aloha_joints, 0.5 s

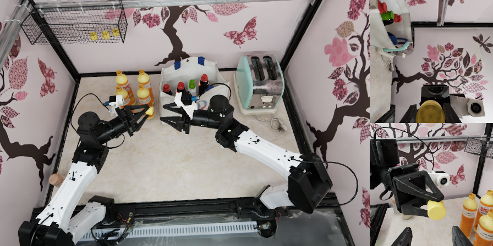R joints 40 80 56 24 -38 0, 265 50 337, 21 98 0, 98 -21 0, 45. L joints -12 56 40 15 45 -89, 283 116 328, 53 -85 -2, 0 -2 100, 27. Camera -136 -8 962, 50 -1 -87, -4 -100 -2
[-0.211, 0.986, 0.703, 0.267, 0.791, -1.556, 0.30, 0.693, 1.398, 0.982, 0.413, -0.660, -0.007, 0.50]

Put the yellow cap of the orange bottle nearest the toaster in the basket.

[0.058, 1.122, 0.996, 0.121, 0.676, -1.004, 0.00, 0.533, 1.191, 0.815, 0.366, -0.842, -0.005, 0.51]
